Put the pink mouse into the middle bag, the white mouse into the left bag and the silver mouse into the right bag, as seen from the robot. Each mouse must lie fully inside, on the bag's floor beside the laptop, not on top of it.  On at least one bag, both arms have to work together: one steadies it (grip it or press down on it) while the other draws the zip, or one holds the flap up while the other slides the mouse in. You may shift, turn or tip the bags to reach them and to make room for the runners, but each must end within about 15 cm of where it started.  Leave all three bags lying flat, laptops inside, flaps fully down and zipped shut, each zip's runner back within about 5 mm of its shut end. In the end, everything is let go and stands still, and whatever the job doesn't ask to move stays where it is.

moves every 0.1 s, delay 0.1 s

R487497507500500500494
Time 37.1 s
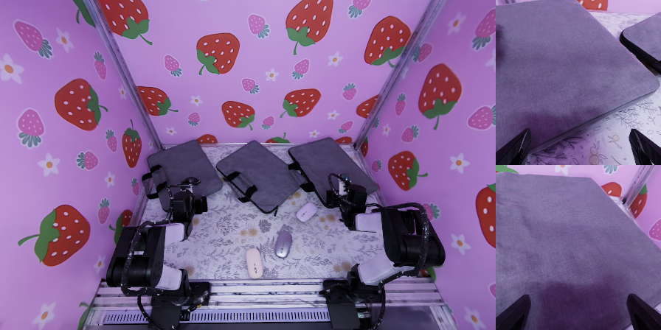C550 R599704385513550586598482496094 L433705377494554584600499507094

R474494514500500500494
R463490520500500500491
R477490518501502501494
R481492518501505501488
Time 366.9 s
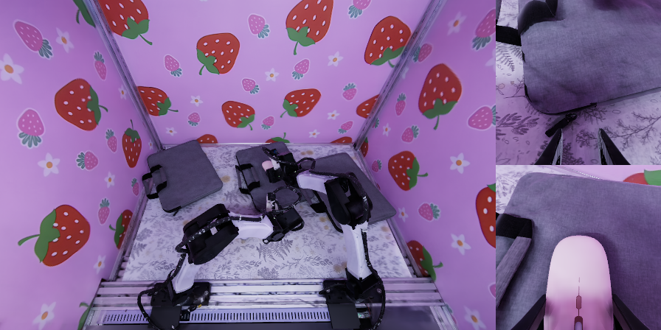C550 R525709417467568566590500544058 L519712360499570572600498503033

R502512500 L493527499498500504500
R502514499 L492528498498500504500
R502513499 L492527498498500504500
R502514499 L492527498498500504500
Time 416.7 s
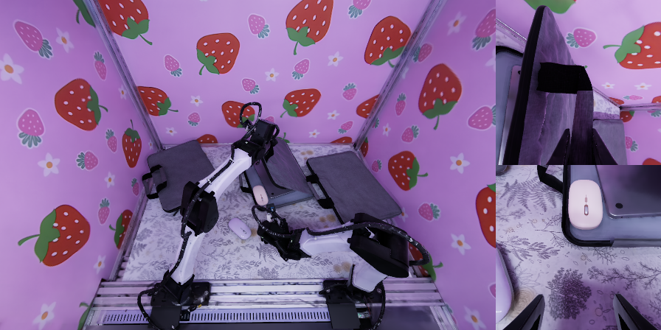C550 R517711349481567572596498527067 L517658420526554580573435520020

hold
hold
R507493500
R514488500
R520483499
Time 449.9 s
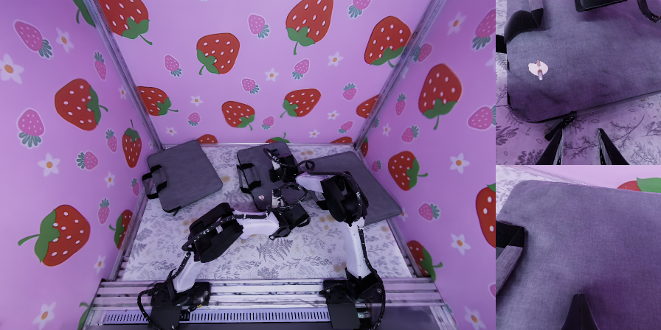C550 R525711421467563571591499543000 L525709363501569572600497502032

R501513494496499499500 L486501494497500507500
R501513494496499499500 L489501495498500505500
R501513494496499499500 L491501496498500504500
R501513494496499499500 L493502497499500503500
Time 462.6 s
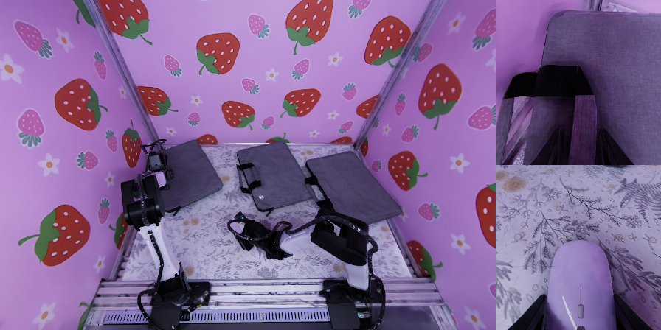C550 R486719344444565552568500573058 L387710415465570562588501548034

R504500499499501498488 L502500496498501499488
R504499499499501498494 L502500496498501499488
R503498500499501499494 L502500497498501499488
R503498500499501499494 L502499498499501500489
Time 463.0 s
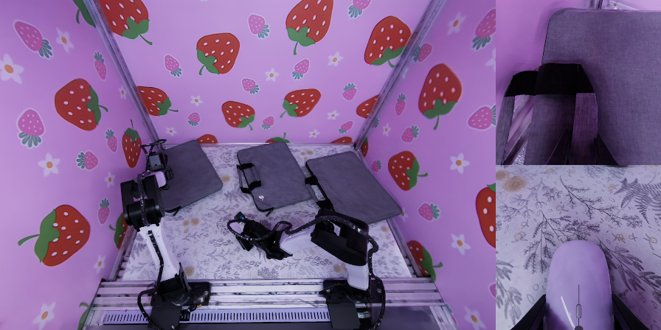C550 R486719344445566552568500573058 L387710415466571562588501548020

R502499500500501500504 L501499499499500500489
L501499499499500500494
L501499499499500500494
R501484501 L504498496499499500494
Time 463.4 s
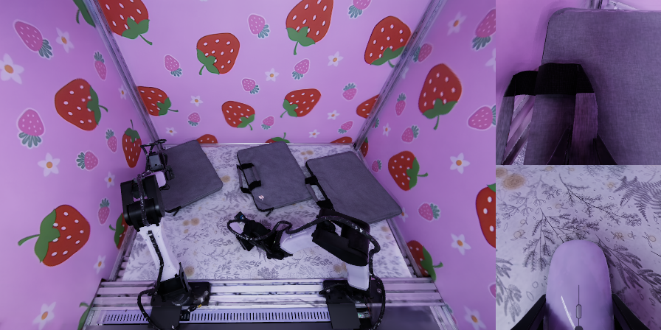C550 R486719344445566551568500573058 L387710415466571562588501548019

R501469501 L507497493500498500504
R499467501 L507498493
R493455504502501504500 L509498492500496500500
R485442507504501508500 L512497492501495501500
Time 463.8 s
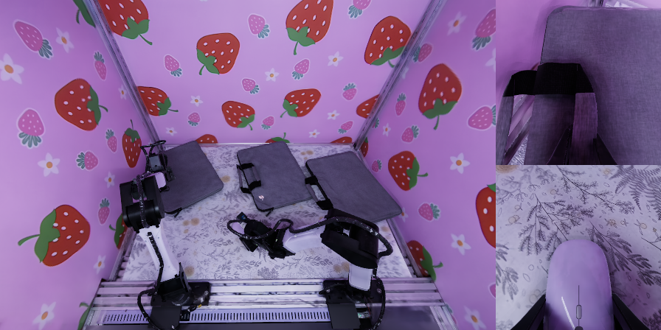C550 R492718341453574548568496573058 L388710412466572560587500549019

R481441509505501511500 L512497494501496501500
R480432515506501514500 L516497490501494501500
R483431518505501514500 L519497489502493501500
R491436527504500512500 L522497486502493502500
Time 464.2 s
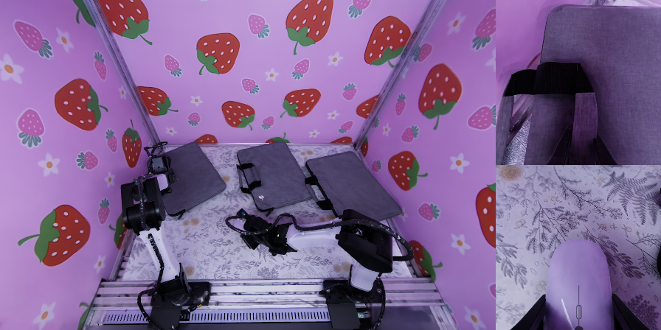C550 R493709342455575548568495573058 L392710407463573558584500554019

R497439537503500511500 L521497487502493502500
R500447539503499510500 L518496491502494502500
R501455539502497509500 L517496492502494502500
R501459538503495509500 L517496492502494502500
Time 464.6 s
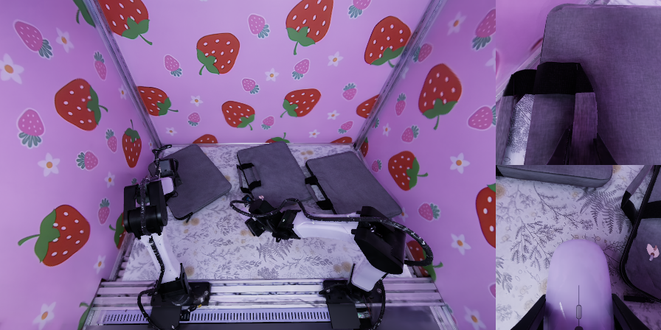C550 R500701352460578548572495569058 L398710402459573555581500559019

R500459540503495510500 L517496491502494502500
R500460542507495513500 L518496490502494502500
R499463544510494515500 L518496490502494502500
R499467544512494516500 L518496490502494502500
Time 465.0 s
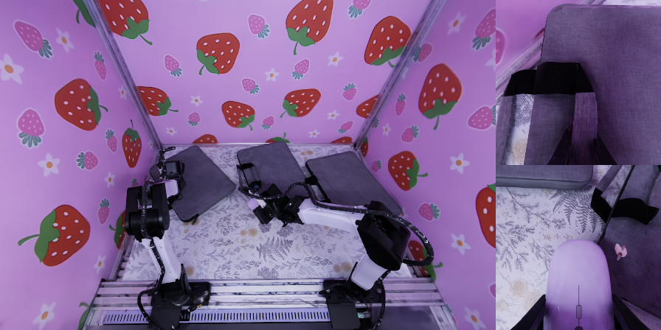C550 R509700362462581544573497568058 L403710398456573553577500564019

R499470546514494517500 L517496491502494502500
R497472545515494517500 L516495491502494502500
R494475542515493517500 L514496493502495502500
R490475539515493516500 L512495494502496502500
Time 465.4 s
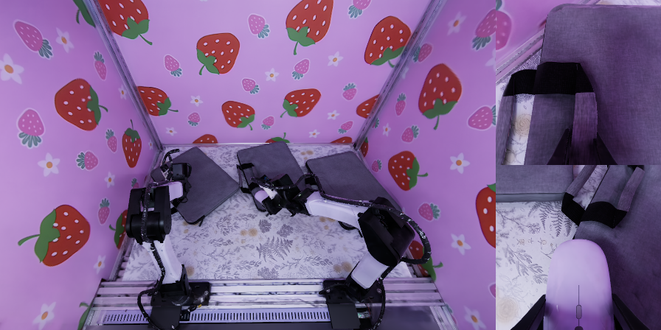C550 R517700371458579545573500568058 L408710394454573550574501568019

R484475531514493514500 L508495497502497503500
R480474524514494513500 L510495496502496503500
R478471519513495512500 L511495496502496503500
R478471519513495512500 L511495495502496503500
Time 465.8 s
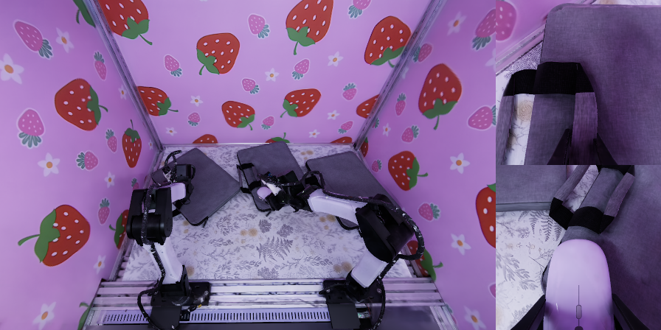C550 R518701374455577545572501570058 L410710392452573548571501570019

R480472518513496512500 L510495496503497503500
R480472518513496512500 L509495497503497503500
R482473518512497511500 L509495497502497502500
R485477516510498509500 L509495498502497502500
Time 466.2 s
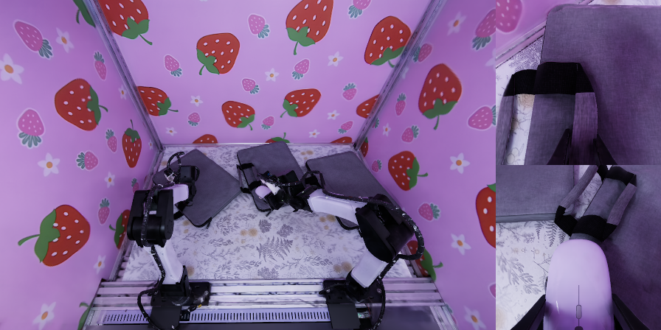C550 R515699375451574546570501572058 L413710389450573547569501572019

R489480515509499507500 L509495498502497502500
R492483513508500506500 L507495500502498503500
R494486511506501504500 L505495501503499503500
R495489508505501503500 L503495503503500503500
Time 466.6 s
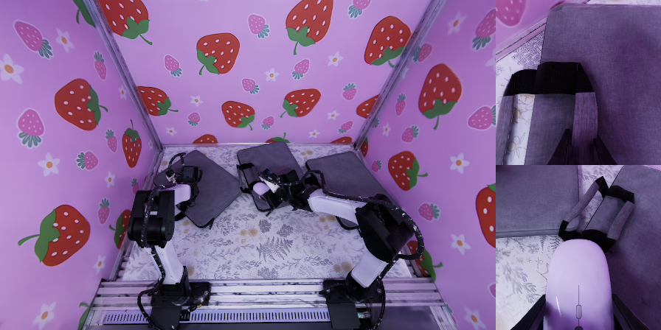C550 R513696378447569549569501573058 L415710388449573546568501574019

R497493505503501502500 L503495503503500503500
R498495504 L502495504502500503500
R499497502 L502495504503500503500
L502495505502500502500
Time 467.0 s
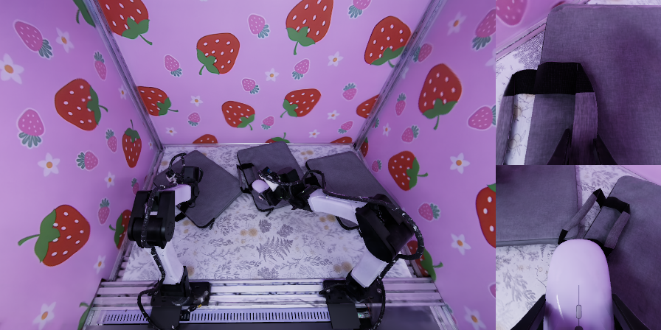C550 R513695379446567551569500573058 L415710387449573545567501574019

L501495505502500502500
L501495505
L500495505
L499496505
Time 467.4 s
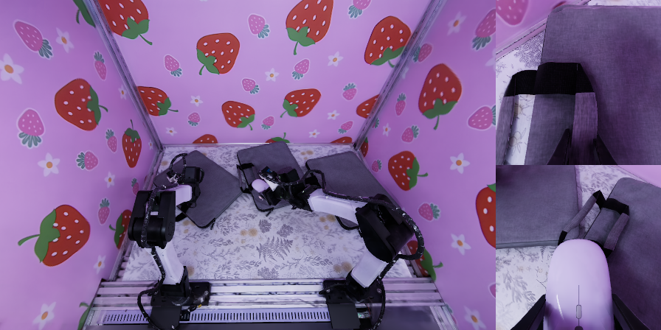C550 R513694379446566552569500572058 L415710387448572545567501574019

L499496505
L499496505
L499496505
L499496504
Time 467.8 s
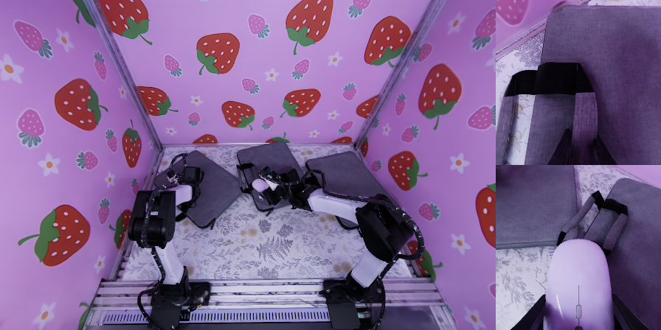C550 R513694379446566552569500572058 L415710387448572545567502574019

L499496504
L499496504
L499496504
L499496504
L499497504
L499497504
L499498503
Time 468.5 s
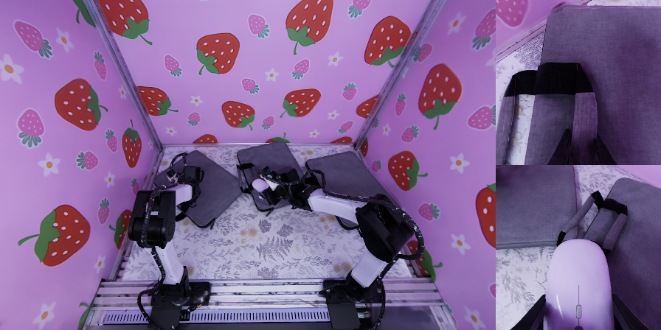C550 R513694379446566552570500572058 L415710387448572545567502574019

L499498503
L499498502
L499498502
L499499502
L499499502
L499499502
L499499502
L500499501
L500499501
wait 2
L499499501502500500523
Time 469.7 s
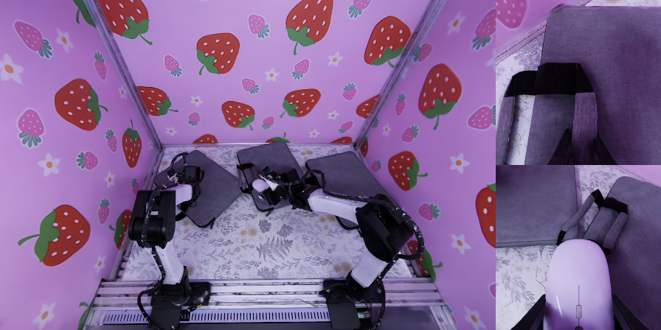C550 R513694379446567552570500572058 L415710388448572546568503573019

L500499501502500500523
L501500500501499499515
L503504496499499497500
L503506495498500496500
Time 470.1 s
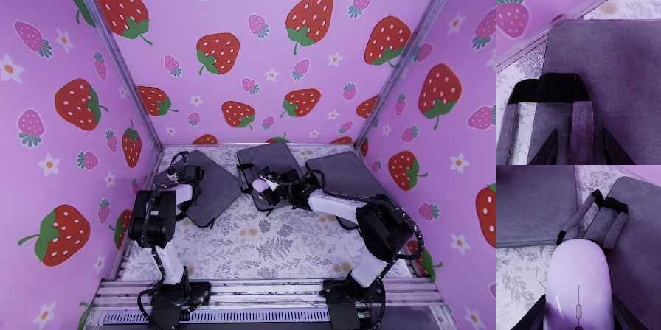C550 R513694379446567552570500572058 L415708389446569548568503573041

L503506495498500497500
L502491495498500497500
L502475495498500497500
L502471497
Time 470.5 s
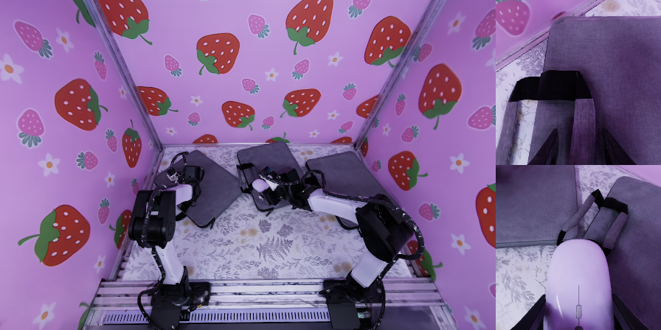C550 R513694379446567552570500572058 L415708388446571545567504574041

R486501505 L504465499
R472502510500499500500 L506470495
R462503514 L507474491
R459505511499498499500 L517482482
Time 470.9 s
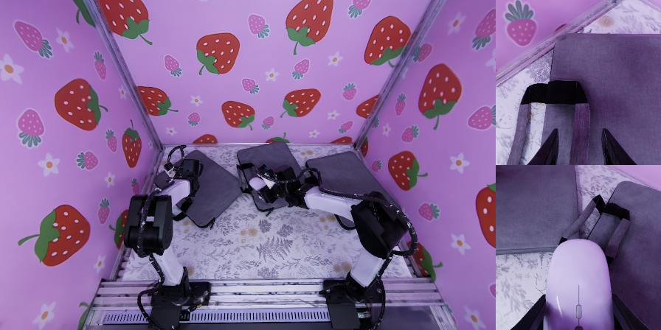C550 R506694383445566552569500573058 L416698388446570547567502574041

R462506511 L525489474
R463506512 L531496466
R476507508 L520503469
R477508507499501499500 L516505467498497501500
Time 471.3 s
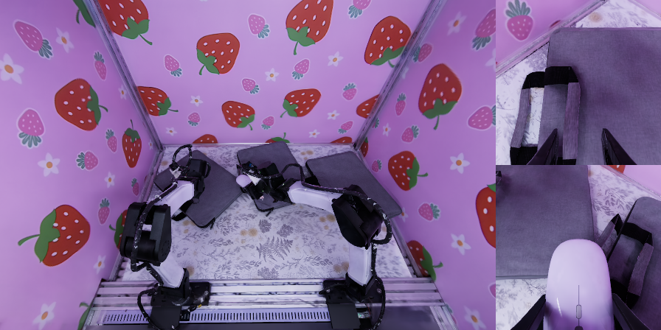C550 R492694387444565550567500575058 L426694382450571549570500571041

R475508507 L517505467499496501500
R467507511499500499500 L524504462499496502500
R473507507 L518502469499497501500
R474508506 L515502468499496502500
